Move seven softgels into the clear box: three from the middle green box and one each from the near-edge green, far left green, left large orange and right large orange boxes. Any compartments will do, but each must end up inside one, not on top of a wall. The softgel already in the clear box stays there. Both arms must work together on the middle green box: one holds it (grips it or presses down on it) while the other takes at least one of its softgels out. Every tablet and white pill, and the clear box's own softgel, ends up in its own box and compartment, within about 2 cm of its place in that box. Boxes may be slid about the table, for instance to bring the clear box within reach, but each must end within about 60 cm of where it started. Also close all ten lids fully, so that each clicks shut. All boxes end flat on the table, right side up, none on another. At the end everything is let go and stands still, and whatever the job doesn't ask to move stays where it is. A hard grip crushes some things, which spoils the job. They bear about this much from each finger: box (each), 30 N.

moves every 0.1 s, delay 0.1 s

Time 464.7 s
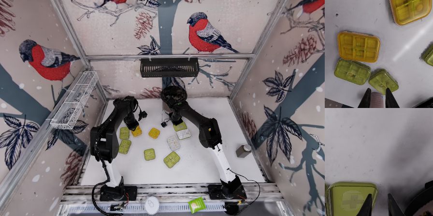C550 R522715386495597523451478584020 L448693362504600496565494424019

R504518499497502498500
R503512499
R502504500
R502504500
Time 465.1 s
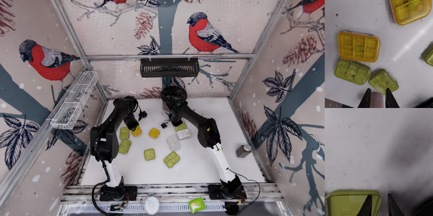C550 R522718386496598520452480585020 L448693362504600496565494424019

R502503500
R502504500
R502504499
R502503499
R502503499
R502503499
R501503498
R501503498
R501503498499500499485
R502503498499500499485
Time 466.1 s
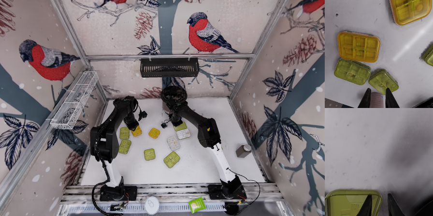C550 R523718385496598520452481586011 L448693362504600496565494424019

R500503499500500499494
R499502499
R499502499
R499502498
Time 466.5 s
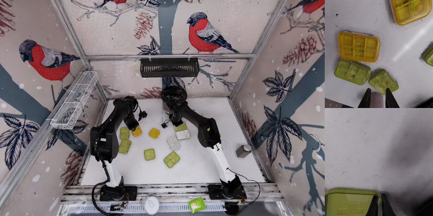C550 R523719386497598520453481586004 L448693362504600496565494424019

R498496499501500500500
R497490501502500501500
R498484503503500502500
R498478504504500502500
R499477503505502502500
R500475502506504502500
R506474501505510502500
R511473500505515502500
R518473499504523502500
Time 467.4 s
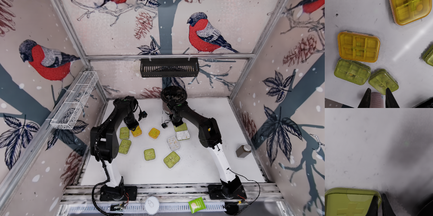C550 R524719385498598521458480589004 L448693362504600496565494424019

R525474498504528502500
R530473499504533502500
R534473499504535502500
R534473499505536501500
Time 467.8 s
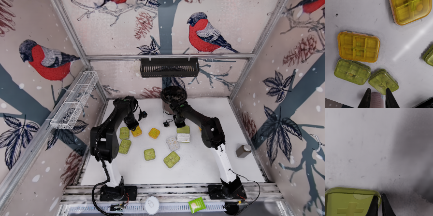C550 R532719382506598519485482597004 L448693362504600496565494424019

R534473499506536501500
R533473498507535501500
R533473498507535501500
R532473500508532500500
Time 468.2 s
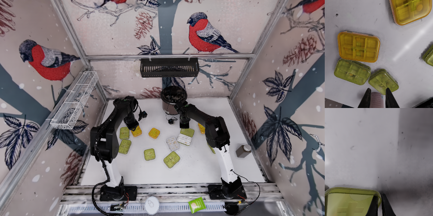C550 R542719379514598516518482597004 L448693362504600496565494424019

R530473502509530500500
R526472503510524499500
R522471504510519498500
R516467507514512494500
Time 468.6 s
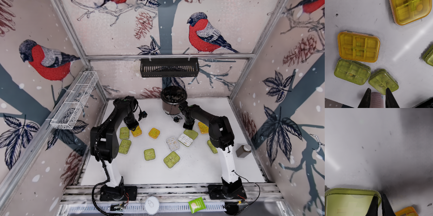C550 R550719377521597513541480589004 L448693362504600496565494424019

R512463510517508491500
R509456512522504487500
R505451514527502484500
R499448512531500482500
